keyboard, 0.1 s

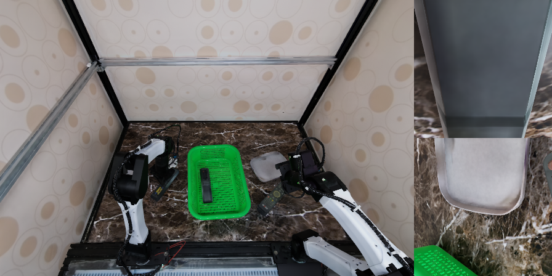R 315 690 386, -4 81 58, 30 57 -77, 72. L -209 833 424, -11 97 -23, 87 -1 -49, 6. Camera 881, 1 76 65, 100 -1 0

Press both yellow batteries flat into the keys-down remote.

R> x1 L> a1 r5 s3 i2 l1 x1
